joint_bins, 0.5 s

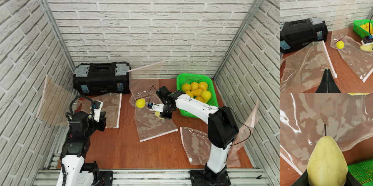R joints 34 109 84 -53 5 -43, 345 -96 88, 22 4 -98, 95 -25 20, 50. L joints 1 36 34 -23 19 9, 266 252 228, 86 -31 -41, -34 -94 -1, 0. Camera -127 67 883, 63 -1 -78, -1 -100 0

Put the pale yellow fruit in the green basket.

128 128 131 125 128 128 126 128 128 128 128 128 128 0
